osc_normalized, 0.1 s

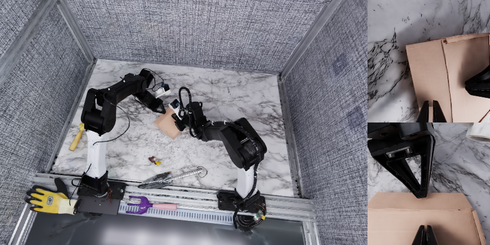R 371 30 53, 47 71 -53, 83 -55 -1, 4. L 399 89 41, -11 -61 -78, -59 -59 55, 6. Camera -106 -50 915, 46 3 -89, 9 -100 2

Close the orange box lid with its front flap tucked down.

[0.000, 0.000, 0.000, 0.000, 0.000, 0.000, 0.95, 0.000, 0.000, 0.000, 0.000, 0.000, 0.000, 0.88]
